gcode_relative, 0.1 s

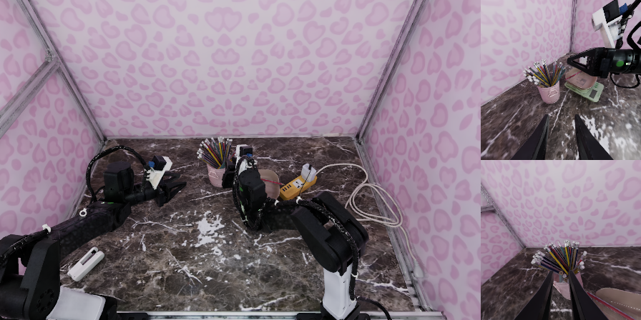R 445 -19 198, 93 37 -8, 33 -90 -29, 23. L 368 137 193, 56 -77 -31, -81 -59 0, 38. Camera -132 -66 886, 64 2 -76, 1 -100 -2

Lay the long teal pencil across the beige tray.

T1 G91 G1 X1.4 Y1.4 Z-1.6 A0.0 B0.0 C0.0 S23.5
T2 G91 G1 X0.0 Y0.0 Z0.0 A0.0 B0.0 C0.0 S38.3
